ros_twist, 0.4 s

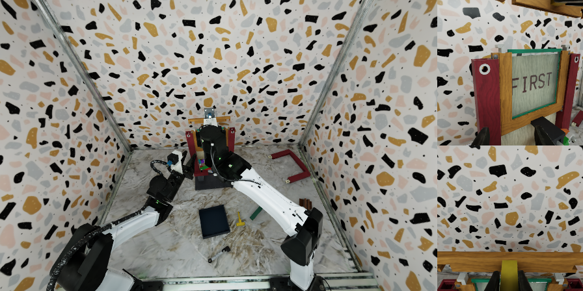R 464 5 445, 99 8 -6, 8 -100 -1, 16. L 426 96 312, 88 -42 21, -43 -90 2, 40. Camera -43 -27 865, 68 0 -73, -2 -100 -2

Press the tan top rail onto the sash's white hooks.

right_twist: {linear: {x: 0.021, y: 0.002, z: -0.024}, angular: {x: 0.00, y: 0.00, z: 0.01}}
right_gripper: {position: 0.001}
left_twist: {linear: {x: 0.000, y: 0.000, z: 0.000}, angular: {x: 0.00, y: 0.00, z: 0.00}}
left_gripper: {position: 0.040}
